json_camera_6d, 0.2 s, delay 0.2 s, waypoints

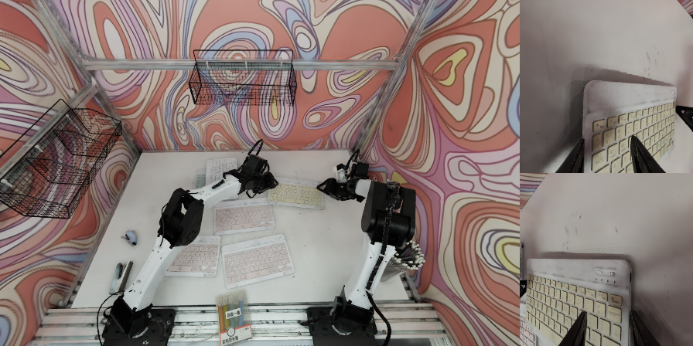R 277 73 935, -51 5 86, 79 43 44, 42. L 55 52 942, 58 14 80, 78 -37 -51, 42. Camera 797, 0 -63 -78
{"right": {"position": [0.277, 0.073, 0.935], "rotation": [0.346, -0.901, 0.261, 0.788, 0.430, 0.441], "gripper": 0.042}, "left": {"position": [0.055, 0.052, 0.942], "rotation": [-0.222, -0.921, 0.321, 0.782, -0.365, -0.506], "gripper": 0.042}}

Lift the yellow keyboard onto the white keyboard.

{"right": {"position": [0.257, 0.027, 0.871], "rotation": [0.349, -0.880, 0.323, 0.765, 0.467, 0.443], "gripper": 0.042}, "left": {"position": [0.073, 0.006, 0.874], "rotation": [-0.171, -0.925, 0.340, 0.754, -0.345, -0.559], "gripper": 0.042}}
